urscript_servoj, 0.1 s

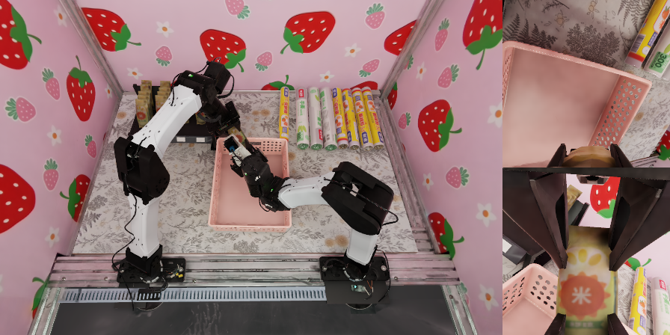R joints 57 105 50 42 39 -19, 353 29 163, 95 27 -18, 32 -84 44, 32. L joints -26 120 122 -75 17 -48, 391 57 189, 12 -39 -91, 31 -86 40, 34. Camera -167 -3 889, 51 1 -86, -1 -100 -1
servoj([0.9968, 1.8275, 0.8697, 0.7294, 0.6843, -0.3299]) # right
rq_move(169) # right
servoj([-0.4615, 2.0937, 2.1293, -1.3028, 0.3002, -0.8453]) # left
rq_move(162) # left

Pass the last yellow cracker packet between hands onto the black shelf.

servoj([0.9968, 1.8275, 0.8705, 0.7294, 0.6843, -0.3299]) # right
rq_move(175) # right
servoj([-0.4615, 2.0937, 2.1310, -1.3039, 0.2994, -0.8453]) # left
rq_move(172) # left
